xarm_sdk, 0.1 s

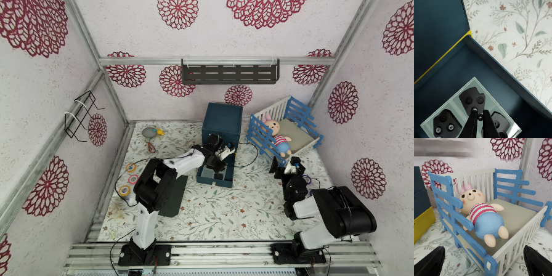R 357 -311 143, 99 -15 -4, -15 -99 -1, 94. L 384 -18 68, 29 -45 -84, -84 -54 0, 6. Camera -116 62 882, 64 -1 -77, -1 -100 0
right.set_servo_cartesian([357.4, -311.2, 143.0, -166.1, -87.7, -22.8])
right.set_gripper_position(850)
left.set_servo_cartesian([383.7, -18.5, 67.6, -179.7, -32.5, -57.5])
left.set_gripper_position(54)

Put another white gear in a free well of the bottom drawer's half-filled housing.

right.set_servo_cartesian([357.4, -311.0, 143.2, -163.1, -87.7, -25.8])
left.set_servo_cartesian([393.9, -25.8, 46.7, -179.8, -32.0, -55.8])
left.set_gripper_position(0)
